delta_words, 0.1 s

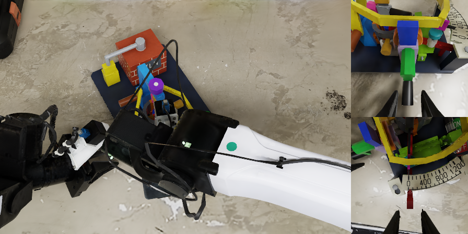R 6 585 189, -5 97 26, 98 0 19, 31. L -120 658 247, 72 58 39, 49 -1 -87, 32. Camera 709, 2 89 46, 100 -2 0

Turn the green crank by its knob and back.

R down 2 tipaway 0 open 1 L right 2 down 1 away 5 tipaway 1
